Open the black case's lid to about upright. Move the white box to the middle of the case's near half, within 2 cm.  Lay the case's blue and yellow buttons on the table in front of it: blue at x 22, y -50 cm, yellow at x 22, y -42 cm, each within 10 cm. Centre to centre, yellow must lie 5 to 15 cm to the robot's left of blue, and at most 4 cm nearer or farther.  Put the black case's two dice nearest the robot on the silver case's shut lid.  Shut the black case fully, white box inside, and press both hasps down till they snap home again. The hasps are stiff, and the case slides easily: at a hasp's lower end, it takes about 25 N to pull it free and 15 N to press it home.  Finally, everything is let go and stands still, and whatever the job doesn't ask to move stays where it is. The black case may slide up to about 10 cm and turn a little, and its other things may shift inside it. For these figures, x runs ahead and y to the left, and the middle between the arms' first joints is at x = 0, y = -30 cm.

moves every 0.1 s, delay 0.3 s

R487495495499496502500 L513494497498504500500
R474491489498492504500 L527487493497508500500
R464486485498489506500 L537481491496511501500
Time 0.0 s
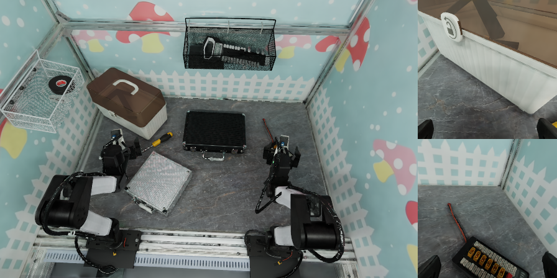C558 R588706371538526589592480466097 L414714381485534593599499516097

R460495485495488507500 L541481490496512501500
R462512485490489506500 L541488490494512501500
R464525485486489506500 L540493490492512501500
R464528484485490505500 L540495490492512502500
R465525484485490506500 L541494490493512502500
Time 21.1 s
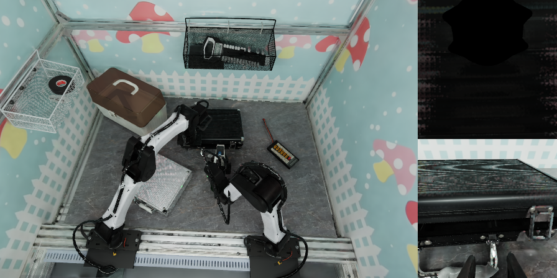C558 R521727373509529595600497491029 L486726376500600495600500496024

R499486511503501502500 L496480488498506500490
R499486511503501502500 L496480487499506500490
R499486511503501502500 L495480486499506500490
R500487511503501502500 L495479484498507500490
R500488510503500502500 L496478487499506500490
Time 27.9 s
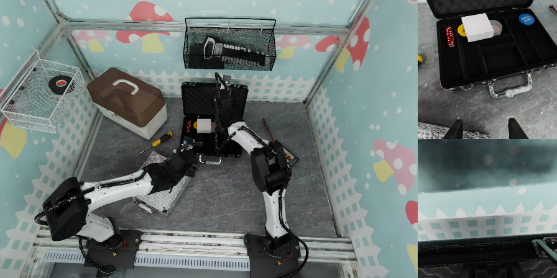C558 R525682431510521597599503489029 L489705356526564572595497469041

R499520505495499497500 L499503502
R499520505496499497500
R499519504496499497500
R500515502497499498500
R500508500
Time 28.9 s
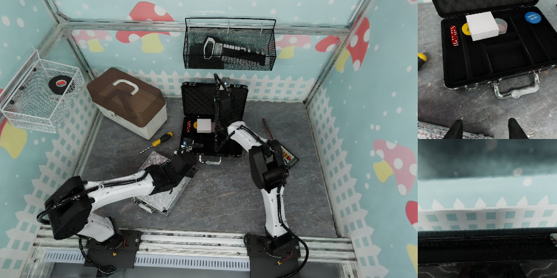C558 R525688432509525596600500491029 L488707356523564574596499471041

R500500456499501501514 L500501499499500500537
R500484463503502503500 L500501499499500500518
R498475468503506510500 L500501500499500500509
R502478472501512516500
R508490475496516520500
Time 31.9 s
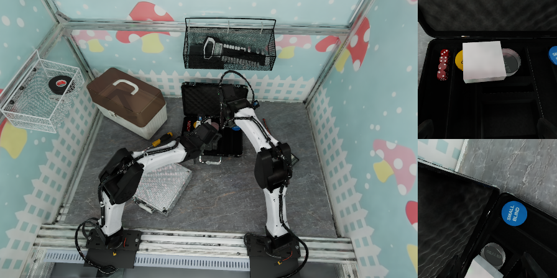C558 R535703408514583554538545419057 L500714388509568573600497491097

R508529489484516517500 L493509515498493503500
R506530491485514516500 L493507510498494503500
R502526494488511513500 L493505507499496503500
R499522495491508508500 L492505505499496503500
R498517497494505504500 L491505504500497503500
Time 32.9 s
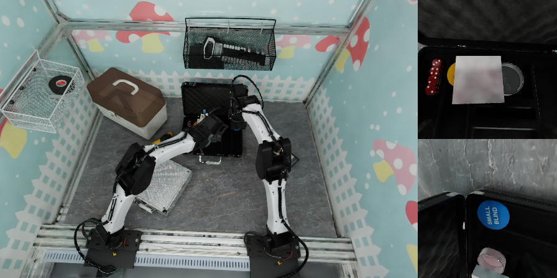C558 R539716408498594535504535406057 L504716397503571571600497498097

R503511500
R503508499
R503506498
R502505498
R502505497
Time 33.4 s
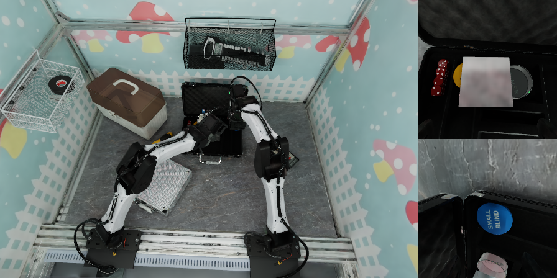C558 R539719410498594534504534406057 L502717398500571571600500501097

R502504497
R501505497
R502504497
R502504497
R502504497
R502503497
R501502498
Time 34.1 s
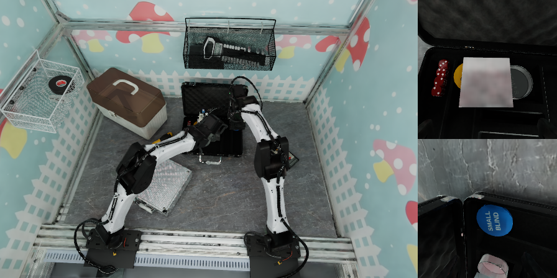C558 R539719410498594534503534406057 L502717399500571571600499501097

R502502498
R501501499
hold
hold
hold
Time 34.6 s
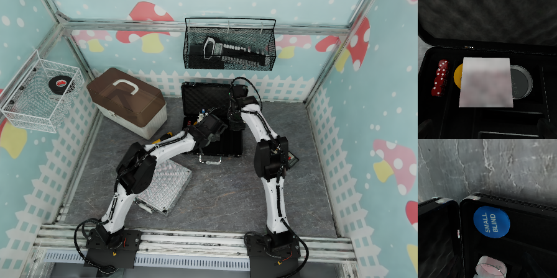C558 R539720409498595532502532405057 L502717399500571571600499501097

R500498501
R500498501
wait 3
L499507510
L498513519
L498513518
L496515518
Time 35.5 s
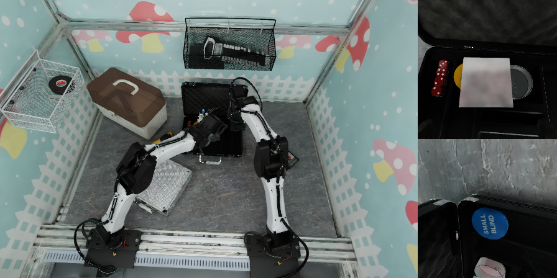C558 R539720409499595532503532405057 L502717399500571571600499501097

L498511517
L502506515502502499500
L502506514502502499500
L501506512
L502506513
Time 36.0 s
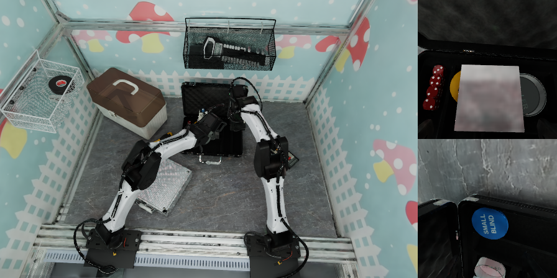C558 R539720409499595532503532405057 L501723405498571570600500503097

L501504511
L501504509
L500504509
L501504510
L500506511
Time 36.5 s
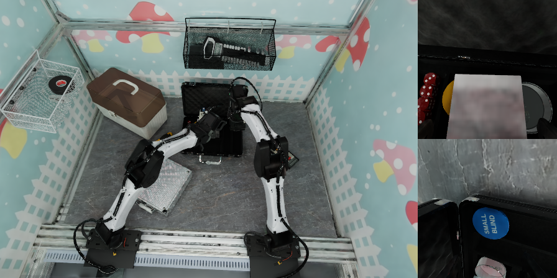C558 R539720409499595532502532405057 L501726408498571571600500503097

L500505509
L500503507
L501501505
L501499504
L501499504
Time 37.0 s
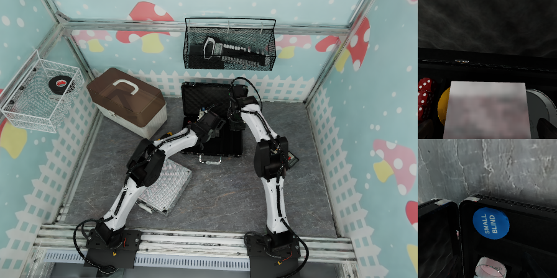C558 R539720409499595532502532405057 L501728410498571571600500503097

L501500503
L500500503
L500500502
hold
hold
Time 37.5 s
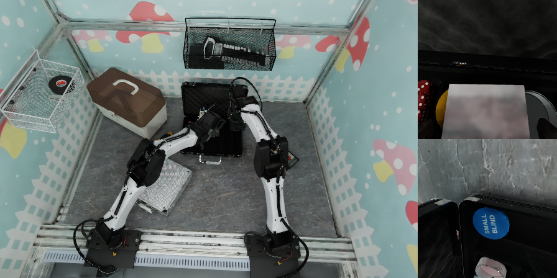C558 R539720409499595532502532405057 L502728411499570571600499502097

hold
hold
L500501499500500500495
L500501499500500500495
L500502499499500500492
L499502499499500500492
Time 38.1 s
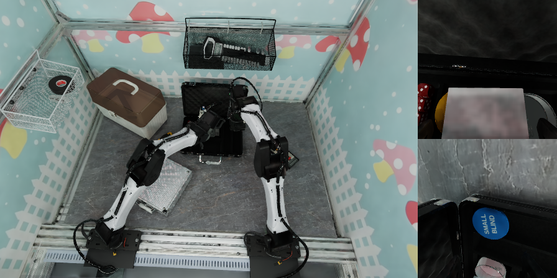C558 R539721409499595532503532405057 L502728412500570571600499501096

L499502499499500500492
L499501499499500500492
L499501499500500500492
L499501499500500500492
L498501499500500501492
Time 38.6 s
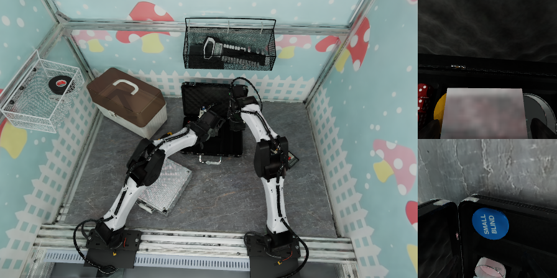C558 R539721409499595532503532405057 L502728412500570571600499501083

L499501499500500500492
L499501499500500500492
L499500500500500500492
L499500499499500501495
L498500499499500501495
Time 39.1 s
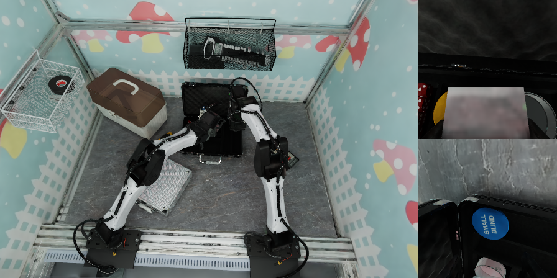C558 R539721409499595532503532405057 L502728412501570571600498501070

L499500499499500501506
hold
R501506503 L499485499501500499500
R502512507 L499470500503500498500
R502515508 L499463500504500497500
R503521510 L505459489504501496500
R504529511 L513455480505502495500
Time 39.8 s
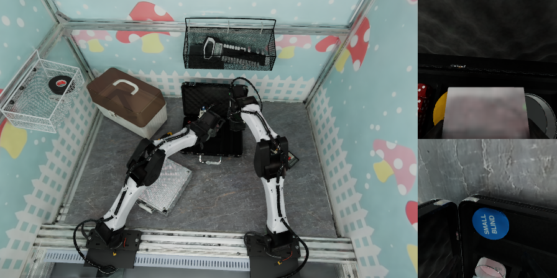C558 R539721409499595532502532405057 L502728412501570572600498501070

R504533511 L518464470504503496500
R503534509 L523474463503504496500
R501530508 L525486459502503497500
R500525508 L523491462502502498500
R500521507 L516486478504500497500
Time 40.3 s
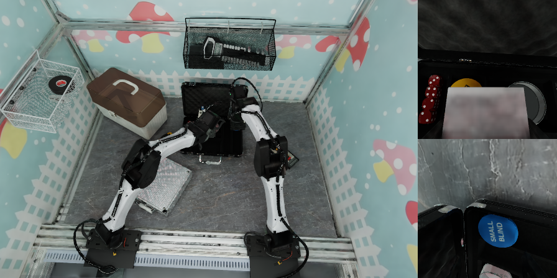C558 R540723412499594534502534406057 L502723405502571570600499499070

R500520506 L513483483505499496500
R500518505 L511480486505498495500
R500518505 L512480486505498495500
R501519503 L511481488505499496500
R501520502 L511485491505499496500
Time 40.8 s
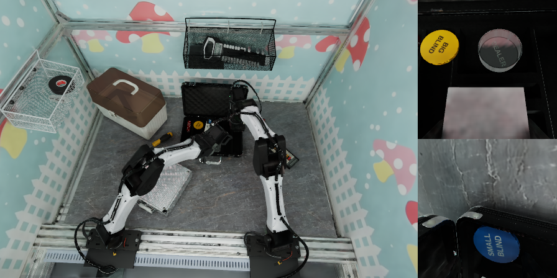C558 R540727413499594534502534406057 L507728391503575567600502493070

R501522501 L508489493504499496500
R501523500497499500500 L507491496504499496500
R501524499497499500500 L506492496503500497500
R501524498496500500500 L506494496502500497500
R501522499497500500500 L505497496
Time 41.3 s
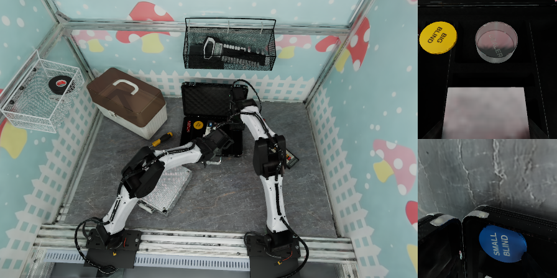C558 R540727414498593536502536407057 L509728388503573568600501494070

R501520500 L505500495
R501521499497500500500 L505502495
R501519499497500500500 L504501494
R501518499497500500500 L504501494
R501518499497500500500 L503501493
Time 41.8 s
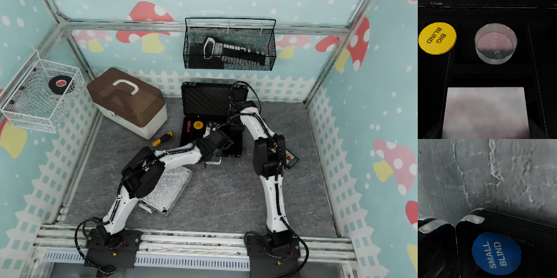C558 R540729414499594535503535406057 L509729388504572569600500495070

R501517499497500500500 L504500493
R501517499497500500500 L503500493
R501515498497500500500 L503500493
R499510498 L503500493
R497506498 L503500494
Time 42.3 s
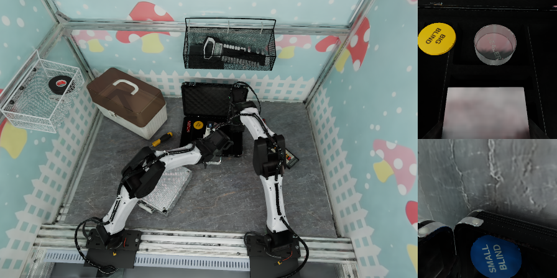C558 R540731414499594535503535406057 L509729388504571570600499495070

R497502499 L503500494
R498502499 L502500495
R498502499 L501500497
R498502499
R498502499
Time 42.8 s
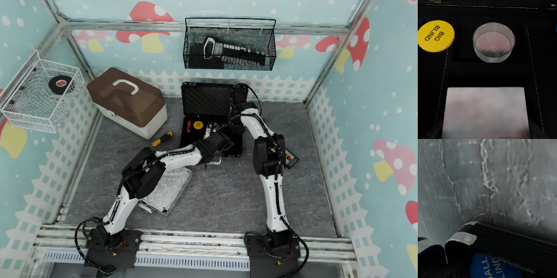C558 R542733414499594533502533406057 L510729387505571570600498495070

R499502499
R499502499
R499502499
R499502499
R499502499
R499502500
R499502500
R499502499
hold
R497502499499498500500
R495502498498496500500
R492502498497493499500
R490502497496492499500
R489502496496491500500
R487502495496491500500
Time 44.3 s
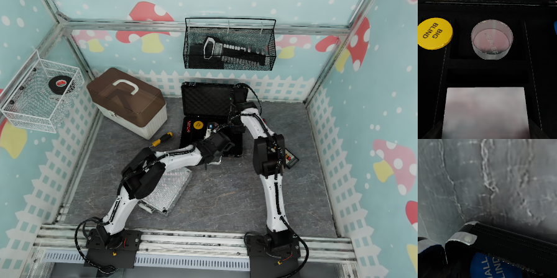C558 R542733414499595533503533406057 L510729386505572569600498494070

R488501495497492501500
R489501495497494501500
R489501495498495502500
R489501496498496502500
R489501496499496502500
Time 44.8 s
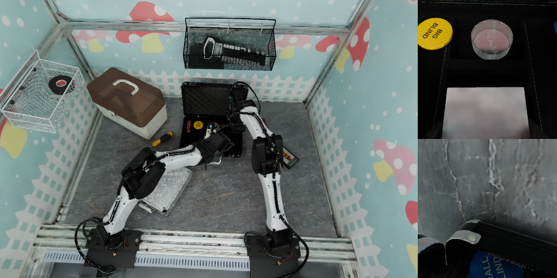C558 R541733414499596529509529405057 L510729386505572569600499494070

R489501495499496502500
R490501496499496502500
R490501496499496502500
R491501496499497502500
R492501496
